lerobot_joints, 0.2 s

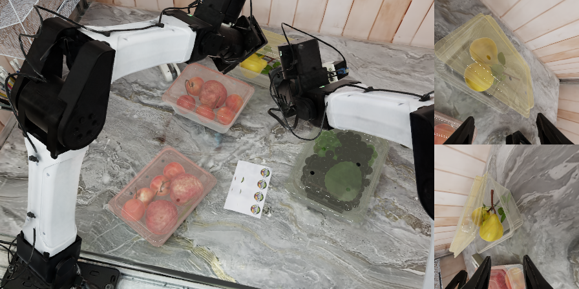R joints 35 117 76 1 15 84, 472 -31 94, 74 21 -63, -50 -46 -74, 38. L joints -25 118 91 -14 3 -60, 512 52 142, 65 -37 -66, 28 -70 66, 68. Camera -111 6 720, 53 10 -84, 19 -98 1
{"right_j1.pos": 34.9, "right_j2.pos": 116.8, "right_j3.pos": 76.1, "right_j4.pos": 0.6, "right_j5.pos": 14.5, "right_j6.pos": 83.8, "right_grip.pos": 41, "left_j1.pos": -25.2, "left_j2.pos": 118.2, "left_j3.pos": 91.0, "left_j4.pos": -14.4, "left_j5.pos": 3.3, "left_j6.pos": -59.6, "left_grip.pos": 73}

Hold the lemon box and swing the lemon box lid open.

{"right_j1.pos": 34.3, "right_j2.pos": 121.6, "right_j3.pos": 79.9, "right_j4.pos": 1.5, "right_j5.pos": 13.8, "right_j6.pos": 83.3, "right_grip.pos": 41, "left_j1.pos": -25.2, "left_j2.pos": 123.6, "left_j3.pos": 95.3, "left_j4.pos": -13.2, "left_j5.pos": 3.5, "left_j6.pos": -59.5, "left_grip.pos": 72}
